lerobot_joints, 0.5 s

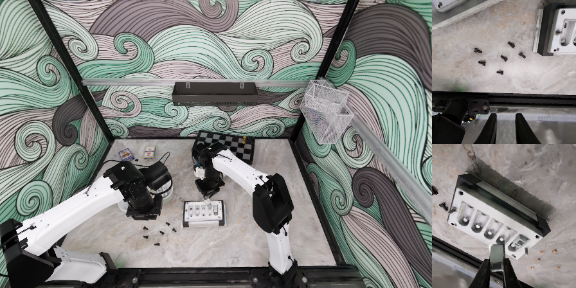R joints 39 115 102 -79 -12 9, 268 -36 138, -14 16 -98, 49 -84 -21, 14. L joints -44 79 78 -89 0 -47, 156 152 200, 1 0 -100, 4 -100 0, 21. Camera -123 -65 854, 69 -1 -72, 0 -100 1
{"right_j1.pos": 39.4, "right_j2.pos": 114.6, "right_j3.pos": 102.1, "right_j4.pos": -78.8, "right_j5.pos": -12.4, "right_j6.pos": 8.8, "right_grip.pos": 16, "left_j1.pos": -43.9, "left_j2.pos": 79.3, "left_j3.pos": 77.9, "left_j4.pos": -88.6, "left_j5.pos": -0.4, "left_j6.pos": -46.9, "left_grip.pos": 23}

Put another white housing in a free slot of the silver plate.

{"right_j1.pos": 45.1, "right_j2.pos": 114.9, "right_j3.pos": 100.7, "right_j4.pos": -70.6, "right_j5.pos": -13.7, "right_j6.pos": 35.7, "right_grip.pos": 0, "left_j1.pos": -43.9, "left_j2.pos": 79.3, "left_j3.pos": 77.9, "left_j4.pos": -88.6, "left_j5.pos": -0.4, "left_j6.pos": -46.9, "left_grip.pos": 22}
